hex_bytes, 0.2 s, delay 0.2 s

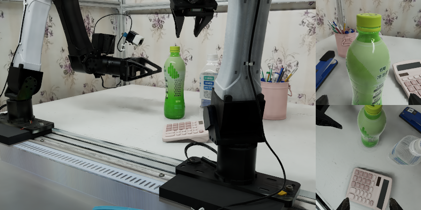R 74 3 831, -9 86 51, 98 -2 21, 40. L -15 120 999, 95 7 -31, -31 -1 -95, 84. Camera 265, 0 22 97, 100 0 0

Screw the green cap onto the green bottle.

8008008008008008009287FE7FA802800800800127
